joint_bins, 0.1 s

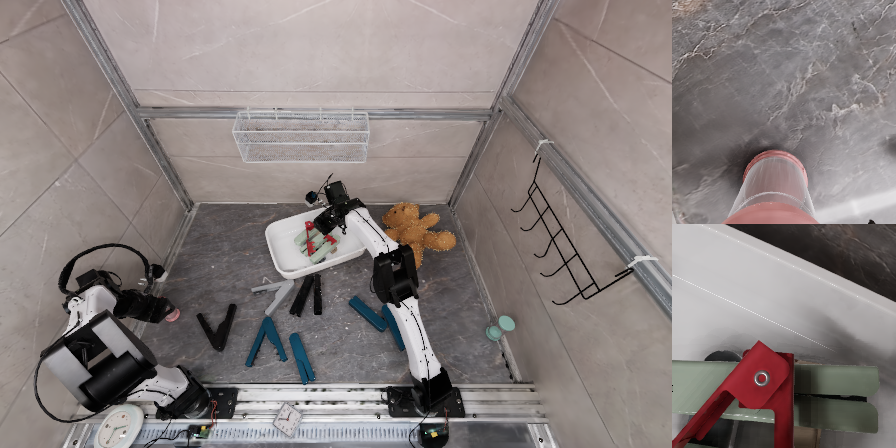R joints 26 143 133 -44 -15 -20, 544 -5 104, 40 48 -78, 76 -65 -1, 22. L joints 47 83 54 -50 21 60, 238 465 84, 38 -12 -92, -26 -96 2, 67. Camera -114 -56 884, 65 -1 -76, -1 -100 1

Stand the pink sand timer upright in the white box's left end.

127 122 124 124 128 128 62 128 128 128 128 128 128 188
